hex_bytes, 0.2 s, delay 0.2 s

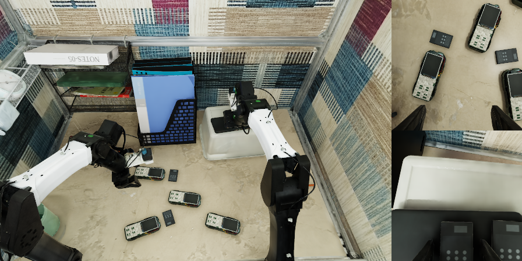R 156 705 638, -11 83 55, 98 0 19, 51. L -199 745 415, 46 89 9, 21 -1 -98, 74. Camera 879, 1 77 64, 100 -1 0

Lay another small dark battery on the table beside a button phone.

7F67FD80880080080069B7C58177A68198327C227E
